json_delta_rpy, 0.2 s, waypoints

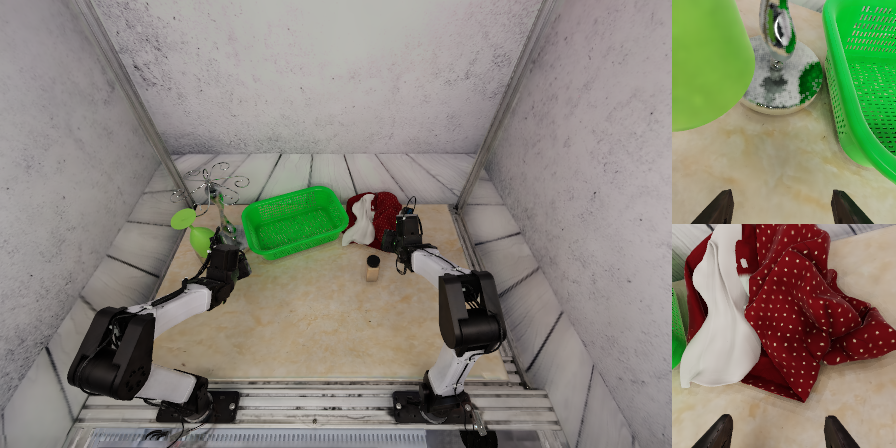R 475 -249 122, 75 6 -66, -11 -97 -21, 59. L 386 282 106, 77 20 -61, 35 -93 13, 58. Camera -139 -59 888, 67 1 -75, 0 -100 -1

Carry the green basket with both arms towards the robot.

{"right": {"position": {"x": 36.3, "y": 54.0, "z": 6.9}, "rotation": {"roll": 9.8, "pitch": 5.3, "yaw": 5.2}}, "left": {"position": {"x": 11.2, "y": -16.1, "z": 16.6}, "rotation": {"roll": -6.5, "pitch": 4.8, "yaw": 9.6}}}
